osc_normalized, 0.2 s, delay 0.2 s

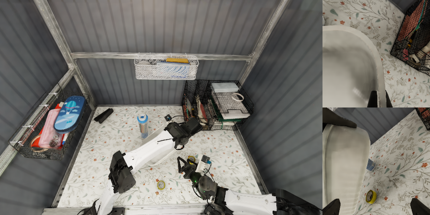R 220 -109 141, 90 40 -18, 15 -67 -72, 90. L 350 -80 215, 63 -6 -77, 39 -84 38, 4. Camera -53 37 871, 67 -3 -74, -3 -100 2

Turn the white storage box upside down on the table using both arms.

[-0.039, 0.116, 0.004, 0.068, -0.018, 0.029, -1.00, -0.002, 0.000, -0.010, 0.007, -0.001, -0.004, 1.00]
